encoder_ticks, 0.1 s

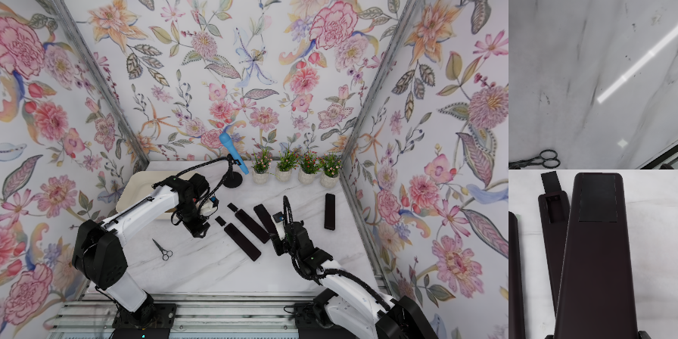R joints 30 56 20 0 1 1, 259 -155 102, 70 39 -60, 48 -87 0, 47. L joints -28 97 81 -75 4 18, 260 156 140, -5 -4 -100, -71 -70 7, 82. Camera -112 -68 870, 68 0 -73, 0 -100 0
2391,2688,2271,2045,2058,2062,47,1729,3154,2973,1189,2090,2249,82

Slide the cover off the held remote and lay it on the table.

2569,2692,2269,2091,2136,2111,1,1729,3154,2973,1189,2090,2249,82
